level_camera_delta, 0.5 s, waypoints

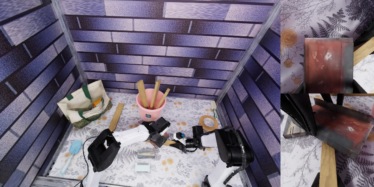R 211 858 385, -89 43 18, 20 0 98, 18. L 125 817 397, 33 91 26, 66 -2 -75, 62. Camera 885, 0 71 70, 100 -1 0

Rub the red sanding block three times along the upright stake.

R501503500498500498482 L476509498500504506481
